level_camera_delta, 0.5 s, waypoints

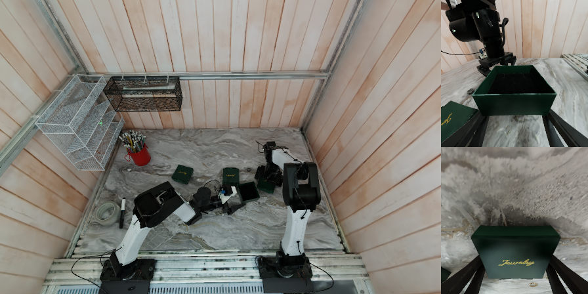R 224 899 486, 0 100 -3, 92 -1 -40, 84. L 78 847 391, 96 11 27, 26 9 -96, 79. Camera 913, -1 78 63, 100 1 0

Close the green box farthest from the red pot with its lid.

R500457503501500500496 L500500500500500500496
